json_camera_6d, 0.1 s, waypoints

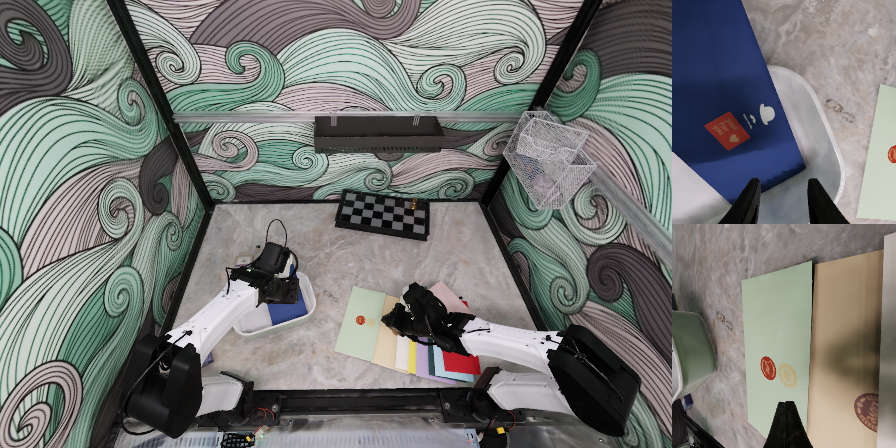R 144 275 871, -54 16 83, 73 59 36, 0. L -131 199 867, 21 31 93, 98 -4 -21, 35. Camera 890, 0 -66 -75
{"right": {"position": [0.144, 0.275, 0.871], "rotation": [0.427, -0.794, 0.432, 0.728, 0.586, 0.357], "gripper": 0.000}, "left": {"position": [-0.131, 0.199, 0.867], "rotation": [0.026, -0.949, 0.313, 0.977, -0.042, -0.208], "gripper": 0.035}}

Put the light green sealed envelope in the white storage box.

{"right": {"position": [0.148, 0.290, 0.879], "rotation": [0.429, -0.788, 0.441, 0.741, 0.586, 0.328], "gripper": 0.000}, "left": {"position": [-0.061, 0.193, 0.859], "rotation": [0.168, -0.912, 0.374, 0.953, 0.053, -0.298], "gripper": 0.036}}
